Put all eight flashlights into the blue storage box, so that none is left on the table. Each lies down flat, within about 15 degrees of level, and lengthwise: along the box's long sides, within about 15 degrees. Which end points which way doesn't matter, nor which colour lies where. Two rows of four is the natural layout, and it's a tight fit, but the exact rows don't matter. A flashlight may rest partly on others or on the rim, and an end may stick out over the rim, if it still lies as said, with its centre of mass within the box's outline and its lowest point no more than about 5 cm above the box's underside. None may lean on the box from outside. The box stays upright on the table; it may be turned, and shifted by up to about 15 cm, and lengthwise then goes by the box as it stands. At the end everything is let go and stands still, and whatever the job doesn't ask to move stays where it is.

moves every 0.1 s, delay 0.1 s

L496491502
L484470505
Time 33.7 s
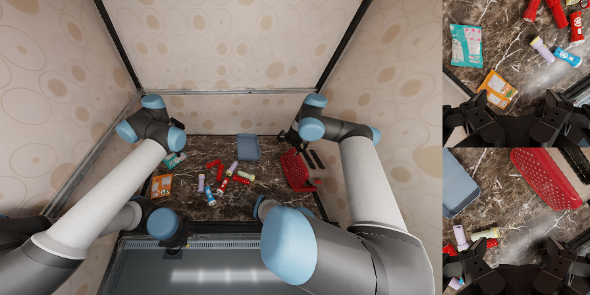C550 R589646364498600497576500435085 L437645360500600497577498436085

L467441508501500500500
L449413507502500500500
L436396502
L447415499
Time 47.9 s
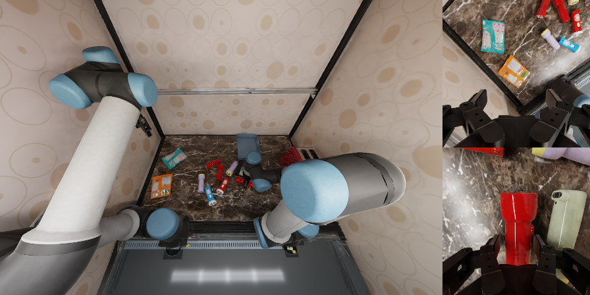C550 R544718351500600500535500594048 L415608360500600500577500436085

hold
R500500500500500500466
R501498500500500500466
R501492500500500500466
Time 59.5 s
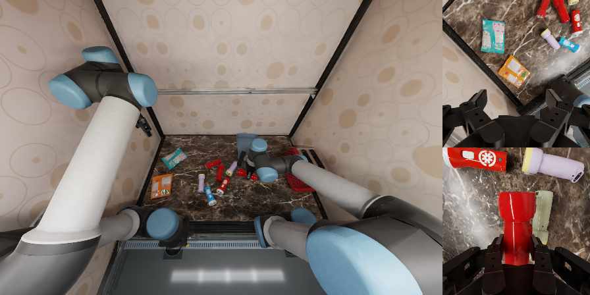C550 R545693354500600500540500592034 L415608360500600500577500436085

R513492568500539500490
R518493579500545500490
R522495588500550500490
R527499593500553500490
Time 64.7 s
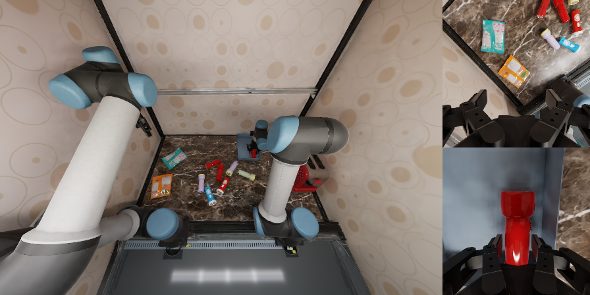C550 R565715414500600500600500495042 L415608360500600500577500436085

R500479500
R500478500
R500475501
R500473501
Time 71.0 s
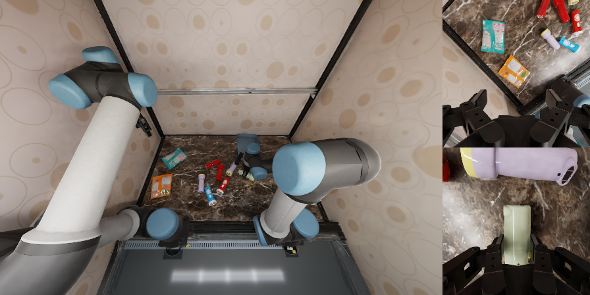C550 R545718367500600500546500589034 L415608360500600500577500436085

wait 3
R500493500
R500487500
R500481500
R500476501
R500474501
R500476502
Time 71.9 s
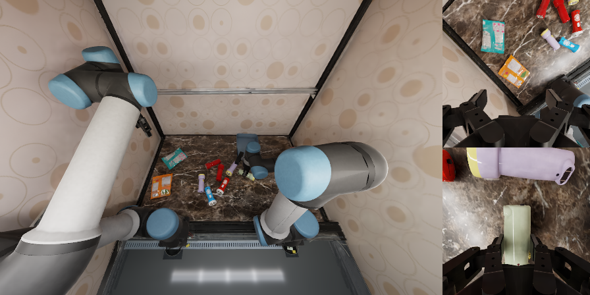C550 R545714367500600499546500589034 L415608360500600500577500436085

R500475502
R500475502
R500473503
R500472503
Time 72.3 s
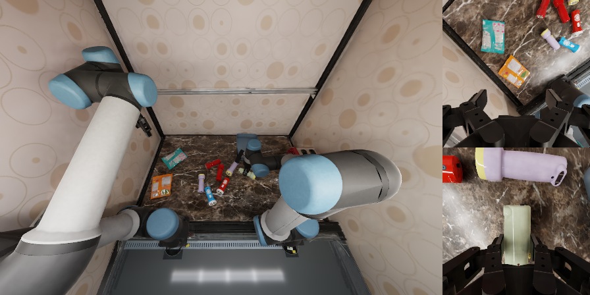C550 R545709366500600499546501589034 L415608360500600500577500436085

R500472503
R500475503
R500475502
R500474502
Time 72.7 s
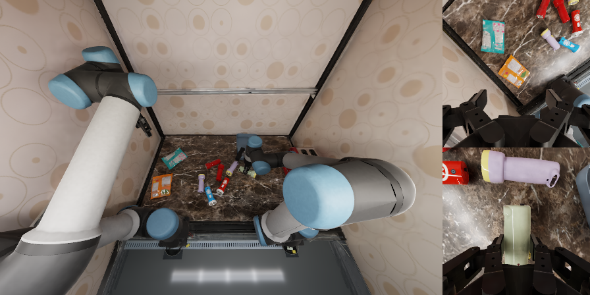C550 R545704367500600499546501589034 L415608360500600500577500436085

R500473502
R500472502
R500471503
R500475503
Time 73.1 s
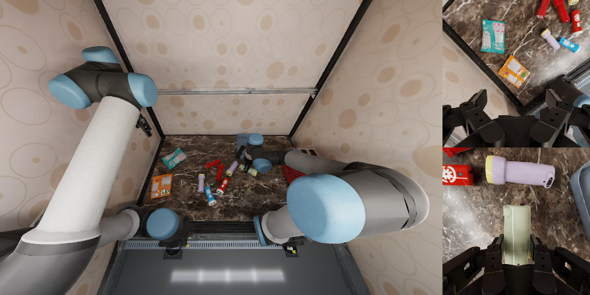C550 R545698367500600499546501589034 L415608360500600500577500436085

R500480503
R500486502
R500490502
R500493502
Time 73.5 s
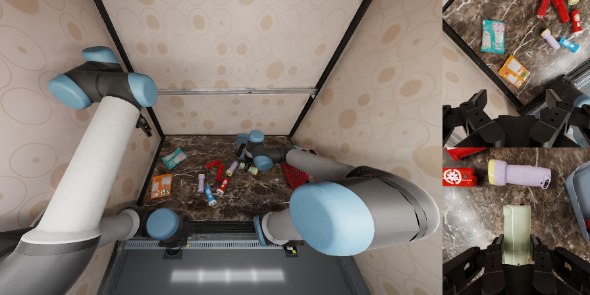C550 R545695367500600499546501589034 L415608360500600500577500436085

R500495502
R500495502
R500496502
R500497501
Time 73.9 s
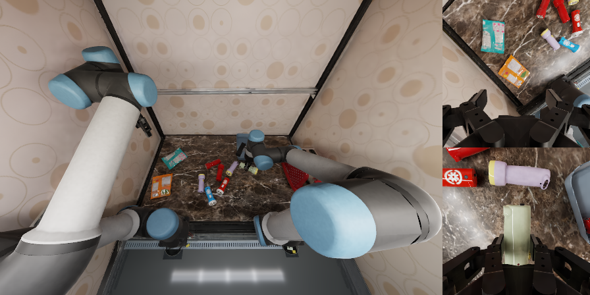C550 R545694367500600500546500589034 L415608360500600500577500436085

R500498501
hold
hold
hold
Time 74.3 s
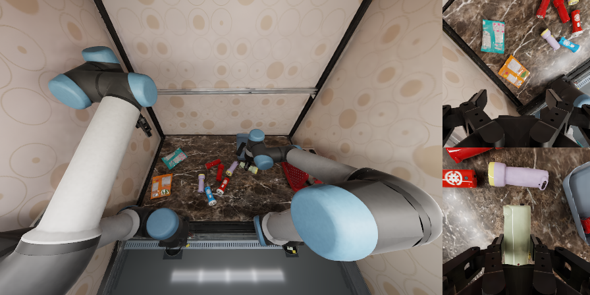C550 R545693367500600500546500589034 L415608360500600500577500436085

hold
R500500504500502500490
R501497517500507500490
R503494536500514500490
R507491558500522500490
R511489581499531500490
R516489600499538500490
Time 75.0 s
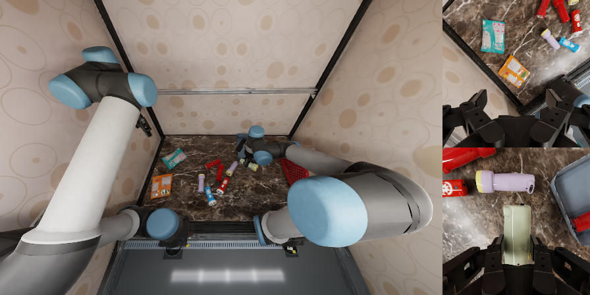C550 R545691377500600501557499582034 L415608360500600500577500436085

R522491616499544500490
R528496626499548500490
R523499599500538500490
R528504600500540500490
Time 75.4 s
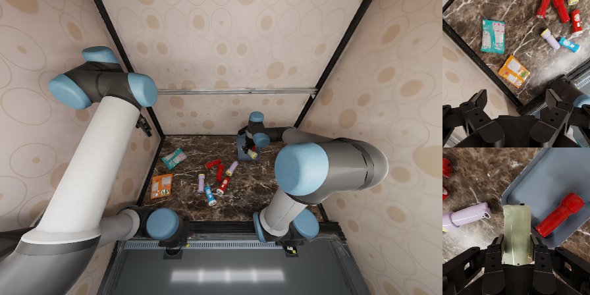C550 R550688405500600500583500556034 L415608360500600500577500436085

R532509600500540500490
R537514604499543500490
R540518603499543500490
R539520594499540500490
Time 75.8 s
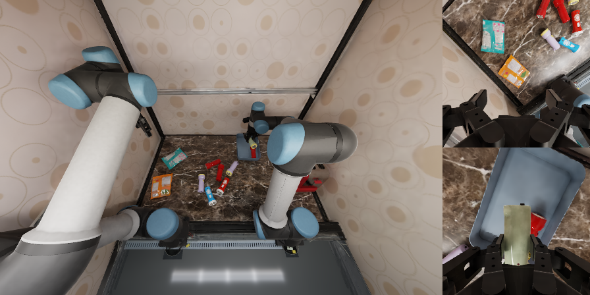C550 R558690429500600500597500526034 L415608360500600500577500436085

R535520578499534500490
R528517557500525500490
R519513536500517500490
R511509521500510500490
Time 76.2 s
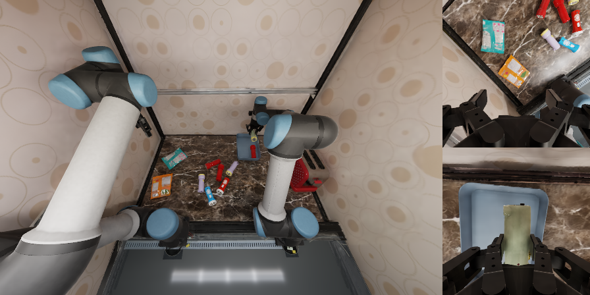C550 R566693447500600500600500499034 L415608360500600500577500436085

R506507510499505500490
R503505505
R502504502
R501504500
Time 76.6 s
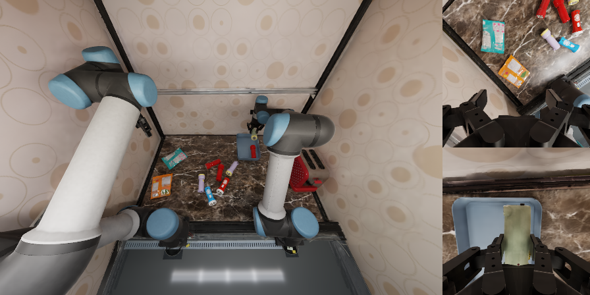C550 R567694449500600500600500495034 L415608360500600500577500436085

R501504500
R500503499
R500502500
hold
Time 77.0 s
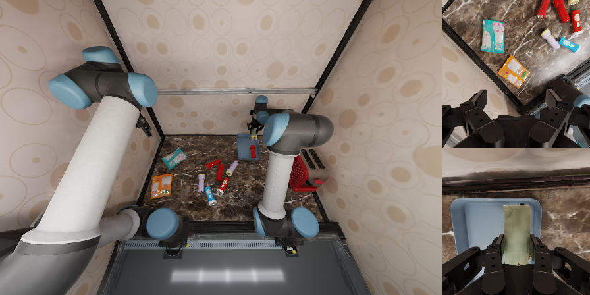C550 R567695449500600499600500495034 L415608360500600500577500436085

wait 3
R500505500
R500511500
R500513500
R500518499
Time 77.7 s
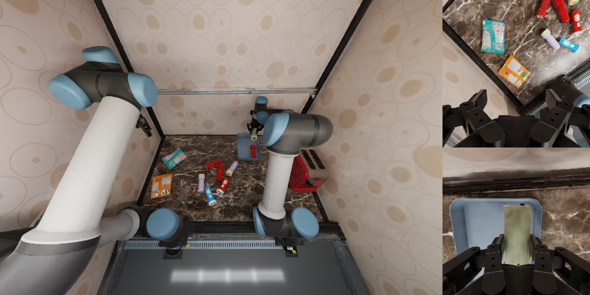C550 R567696450500600500600500495034 L415608360500600500577500436085

R500521499
R500519499
R500521499
R500522498
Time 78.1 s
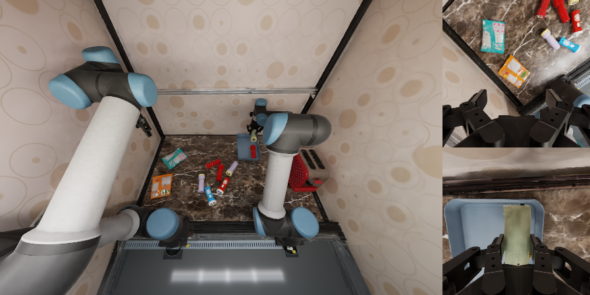C550 R567700450500600500600500495034 L415608360500600500577500436085

R500520498
R500522498
R500523498
R500521498
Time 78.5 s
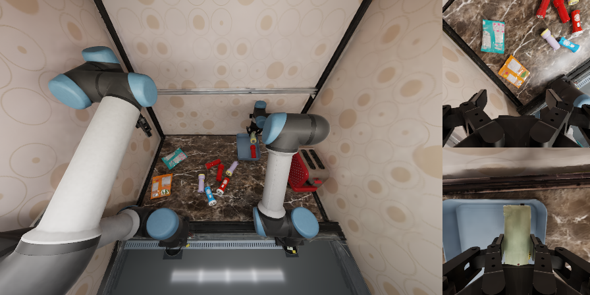C550 R567705450500600500600500495034 L415608360500600500577500436085

R500522498
R500523498
R500520498
R500522498
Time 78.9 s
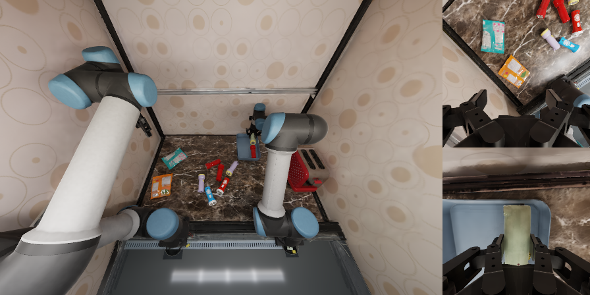C550 R567710450500600500600500495034 L415608360500600500577500436085

R500523498
R500521498
R500518499
R500515498
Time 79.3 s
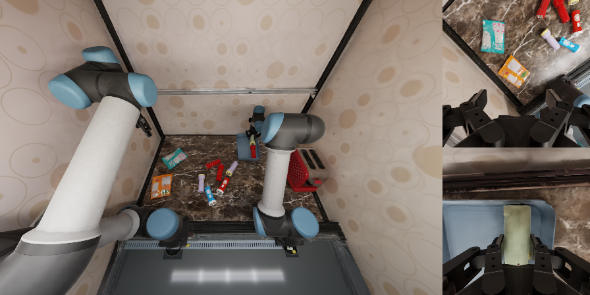C550 R567714450500600500600500495034 L415608360500600500577500436085

R500510498500500500514
R500506498500500500508
R500504498500500500508
R500503498500500500508
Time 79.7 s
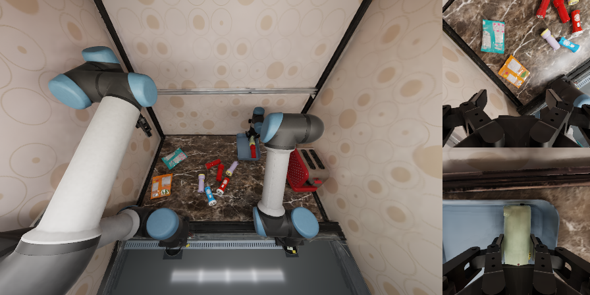C550 R567716450500600500600500495037 L415608360500600500577500436085

R500496498500500500505
R500490498
R500484498
R500479499
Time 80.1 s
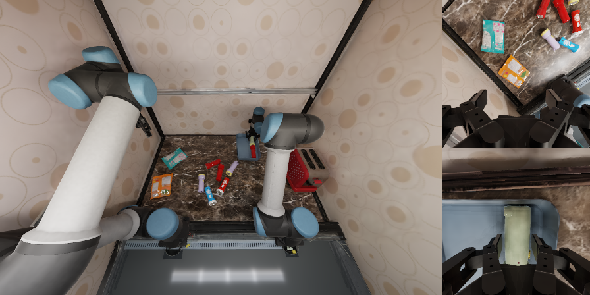C550 R567716450500600500600500495042 L415608360500600500577500436085

R500475500
R500473501
R500471501
R500470501
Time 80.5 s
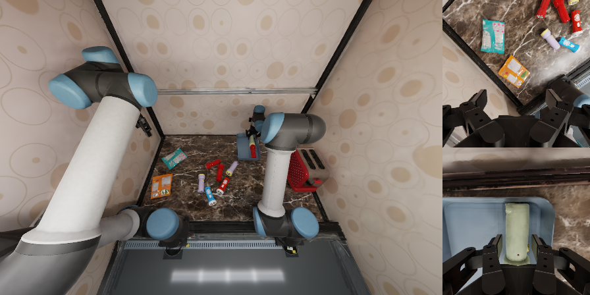C550 R567711449500600499600500495042 L415608360500600500577500436085

R500476501
R500482501
R500486501501500500514
R500489501501500500514
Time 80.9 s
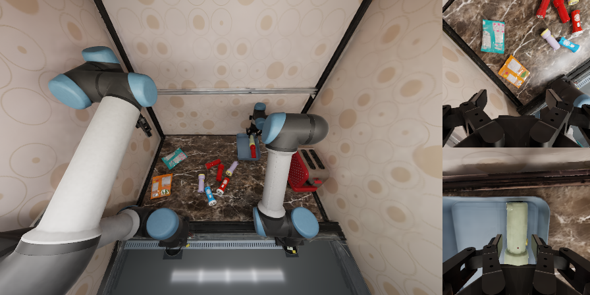C550 R567707449500600499600500495042 L415608360500600500577500436085

R500491501501500500514
R500495501500500500514
R500498501
hold
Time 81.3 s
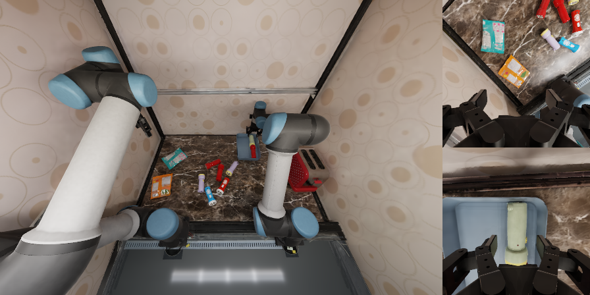C550 R567704449500600500600500495056 L415608360500600500577500436085

R500502501
R500503500
R500503500
R500504499
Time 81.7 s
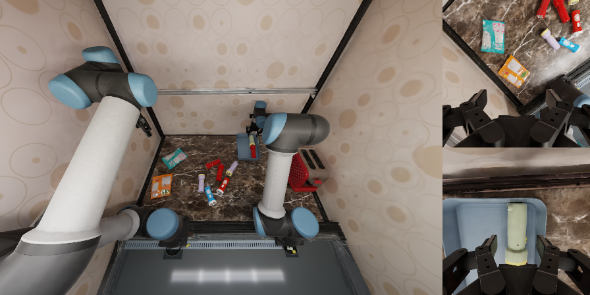C550 R567704450500600500600500495056 L415608360500600500577500436085

R500504499
R500503499
R500503500
hold
hold
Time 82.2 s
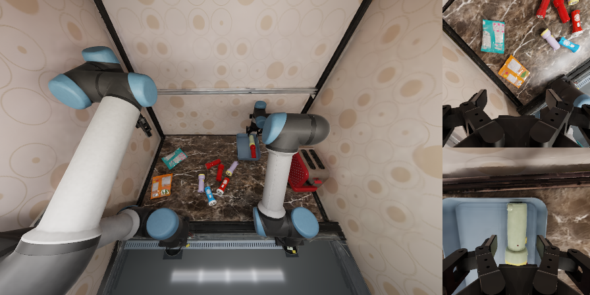C550 R567704449500600499600500495056 L415608360500600500577500436085

hold
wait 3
R492499495
R470499483
R438499462501502500500
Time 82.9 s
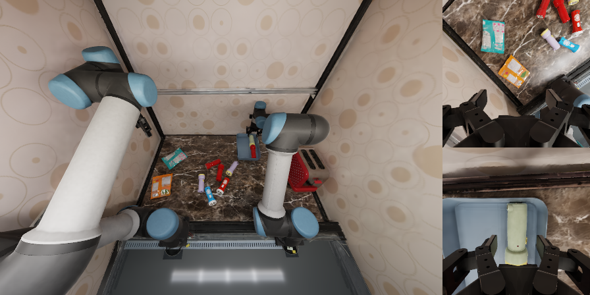C550 R566705449500600499600500495056 L415608360500600500577500436085

R403498435501503500500
R415497442
R396498419500503500500
R422498436
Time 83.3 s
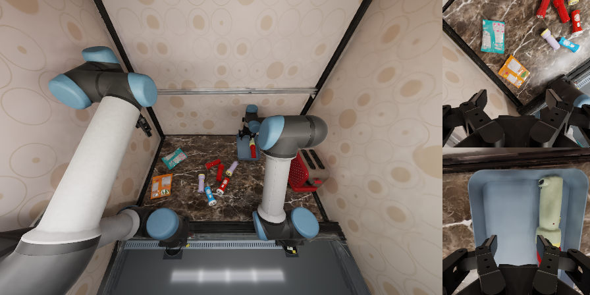C550 R546705436500600500600500493056 L415608360500600500577500436085

R407499410500503500500
R430499429
R417500402501504500500
R412501380501504500500
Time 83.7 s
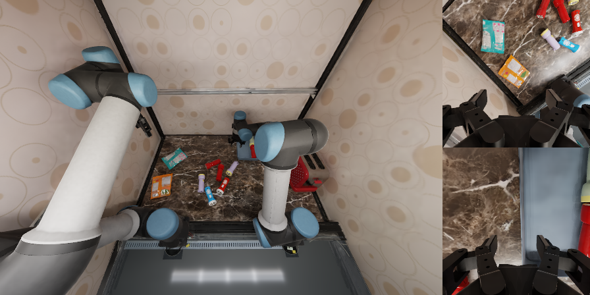C550 R526705418500600499600500490056 L415608360500600500577500436085

R429501398501504500500
R431502384500504500500
R441503382500504500500
R457502407
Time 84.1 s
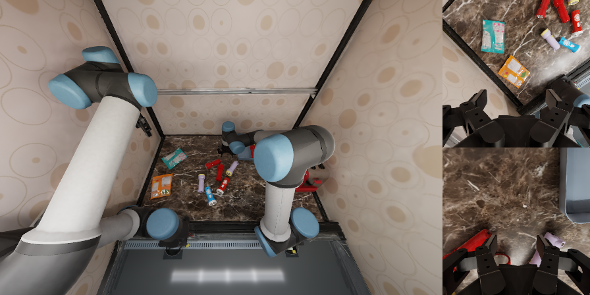C550 R508706391500600500599500487056 L415608360500600500577500436085

R465502413
R476501433
R485500453
R491499470
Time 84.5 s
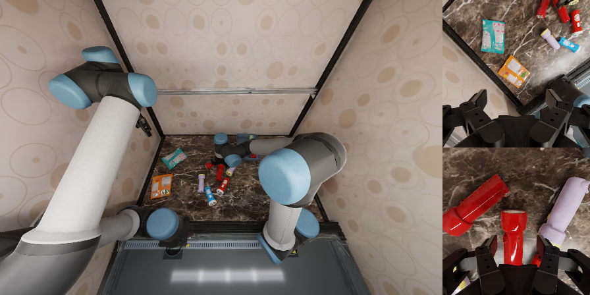C550 R500707372500600500599499485056 L415608360500600500577500436085

R495499483
R498499490
R499498494
R499498497
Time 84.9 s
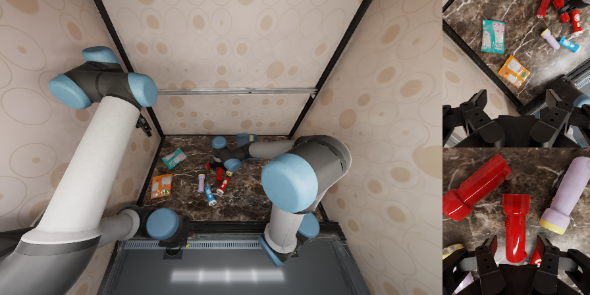C550 R499707368500600500599500485056 L415608360500600500577500436085

hold
hold
hold
hold
